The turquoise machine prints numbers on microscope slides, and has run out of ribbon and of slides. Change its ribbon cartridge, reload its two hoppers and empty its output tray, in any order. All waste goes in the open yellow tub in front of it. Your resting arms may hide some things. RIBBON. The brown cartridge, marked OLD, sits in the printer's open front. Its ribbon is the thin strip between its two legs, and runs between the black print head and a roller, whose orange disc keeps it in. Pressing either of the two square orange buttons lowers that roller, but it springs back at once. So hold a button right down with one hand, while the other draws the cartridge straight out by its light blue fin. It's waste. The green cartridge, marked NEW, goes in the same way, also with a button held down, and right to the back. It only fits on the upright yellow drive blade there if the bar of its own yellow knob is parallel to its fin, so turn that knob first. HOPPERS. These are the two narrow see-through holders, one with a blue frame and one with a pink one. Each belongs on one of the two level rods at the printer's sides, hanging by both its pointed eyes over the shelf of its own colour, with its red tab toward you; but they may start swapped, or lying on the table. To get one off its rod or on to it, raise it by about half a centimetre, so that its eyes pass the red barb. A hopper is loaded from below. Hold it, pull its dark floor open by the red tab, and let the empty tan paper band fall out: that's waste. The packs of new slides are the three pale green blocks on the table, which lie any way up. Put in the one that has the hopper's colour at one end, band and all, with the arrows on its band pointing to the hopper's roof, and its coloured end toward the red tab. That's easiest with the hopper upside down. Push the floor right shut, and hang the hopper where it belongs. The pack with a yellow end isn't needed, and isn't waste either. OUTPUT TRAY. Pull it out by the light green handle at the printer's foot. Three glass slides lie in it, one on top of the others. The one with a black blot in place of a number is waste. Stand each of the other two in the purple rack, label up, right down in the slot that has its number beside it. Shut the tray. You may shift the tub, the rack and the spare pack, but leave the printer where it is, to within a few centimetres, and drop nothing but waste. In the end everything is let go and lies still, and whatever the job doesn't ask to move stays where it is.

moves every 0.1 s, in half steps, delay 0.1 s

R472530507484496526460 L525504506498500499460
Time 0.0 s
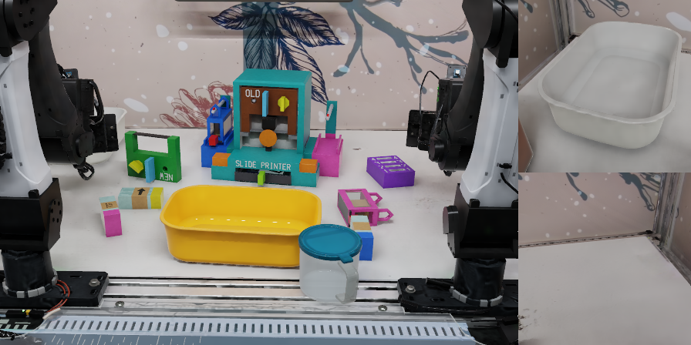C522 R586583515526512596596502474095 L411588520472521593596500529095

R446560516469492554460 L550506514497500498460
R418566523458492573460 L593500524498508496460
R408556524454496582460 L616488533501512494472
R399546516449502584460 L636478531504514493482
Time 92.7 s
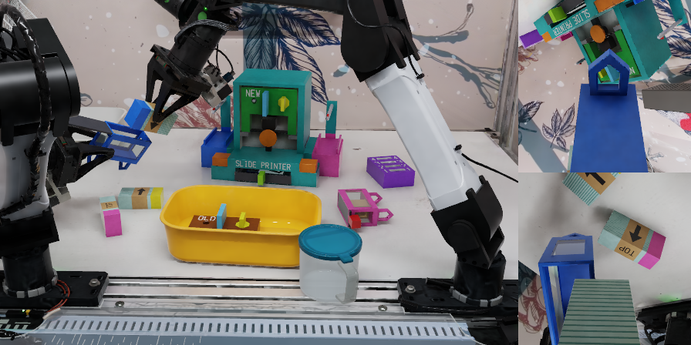C522 R454568481447585500556535425026 L437581482573513567443459571034

R473478509504498517490 L509494494498506492490
R476476509504498517490 L506492494500504493490
R476476509504498517490 L505492496
R476476509504498517490 L504496498
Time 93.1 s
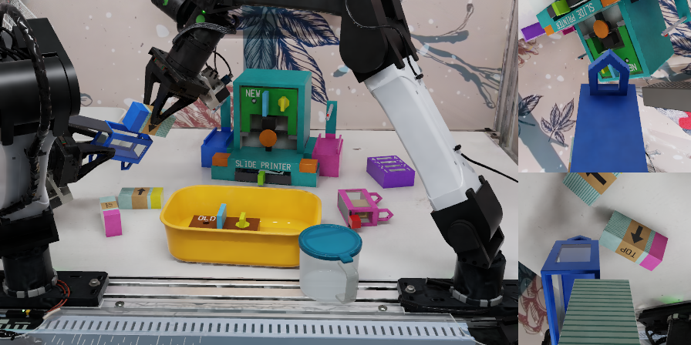C522 R453569482446584500556535425026 L438581481575512565443462572034

R479478508503498514490
R485482505503498511490
R491488504500500507490
R495490504
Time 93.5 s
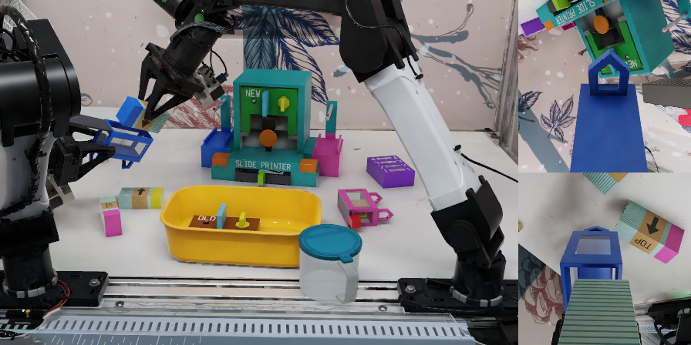C522 R451567482442582500554539425026 L438580481575511565443462573034

R499494502
R500496500
R500496500
hold
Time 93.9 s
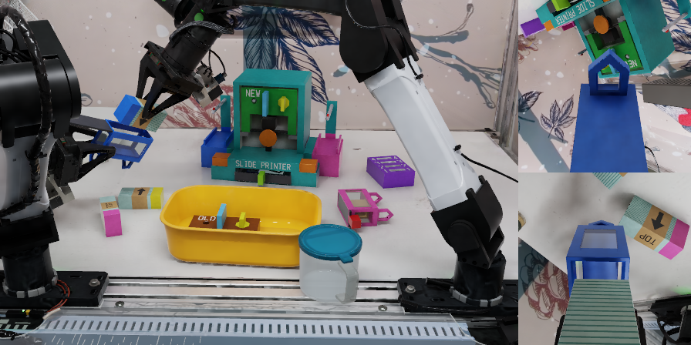C522 R450566482441581500554539425026 L438580481575510565443462572034

hold
R500496500
hold
hold
R502496501
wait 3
R499502502504500498490
R495508504506502494490
R495508504506502494490
R498516503504502493490
R499524497501500491490
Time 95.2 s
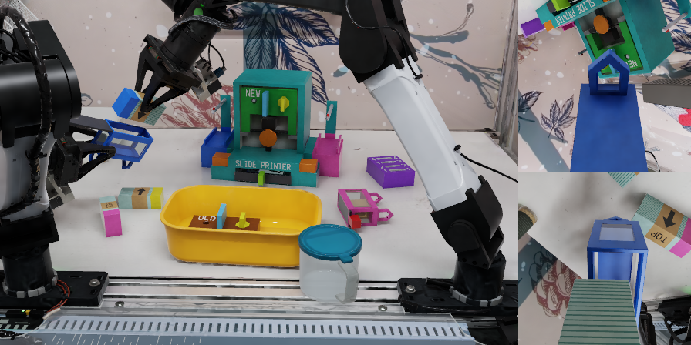C522 R450564483440580503552542426026 L438580481575510565443462572034

R499528497498500492490
R499528497498500492490
R499526497500500493490
R499520497499500494490
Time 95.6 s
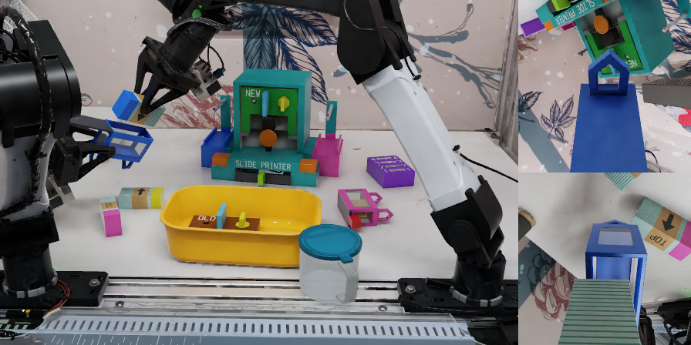C522 R449565483441581503553541426026 L438580481575510565443462572034

R499514497
R501512498
R501514498
R501514498
R498514499
R498514499
R498514499
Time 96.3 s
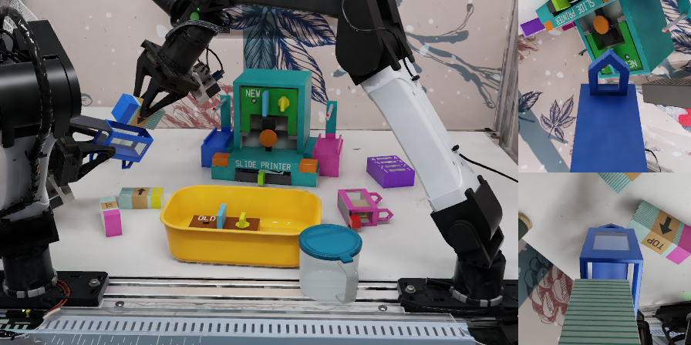C522 R449566483442581503553541426026 L438580481575511565443462572034

R498512499
R501508498
R501508498
R500508500
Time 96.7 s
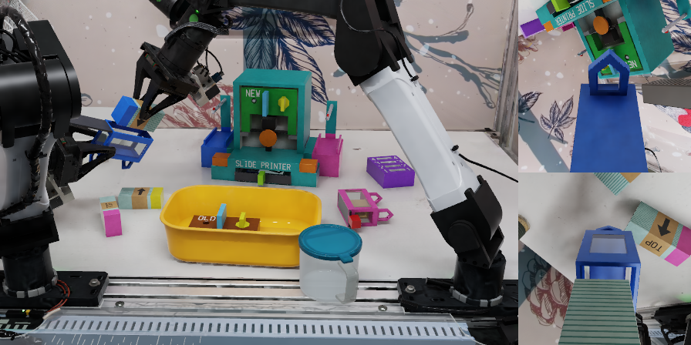C522 R449567483443582503554540426026 L438581481575511565443462572034

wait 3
R497498501
hold
R498498499501498503490
hold
